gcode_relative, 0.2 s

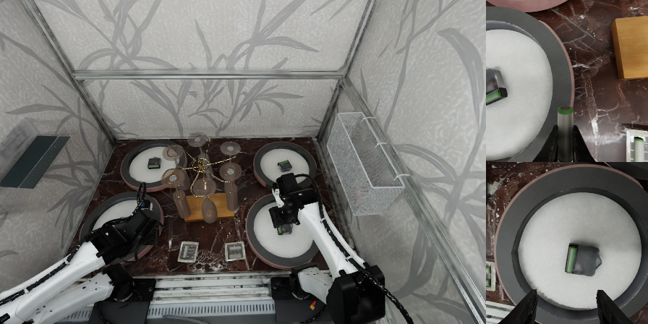R 211 -250 132, 23 6 -97, 25 -97 0, 59. L 183 236 103, 55 5 -83, 3 -100 -4, 14. Camera -139 -90 904, 63 -2 -78, -1 -100 1

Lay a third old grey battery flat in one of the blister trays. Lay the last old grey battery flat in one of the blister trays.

T1 G91 G1 X0.0 Y0.0 Z0.0 A0.0 B0.0 C0.0 S59.7
T2 G91 G1 X-15.7 Y-23.3 Z-7.0 A-2.4 B-1.8 C-2.8 S0.0
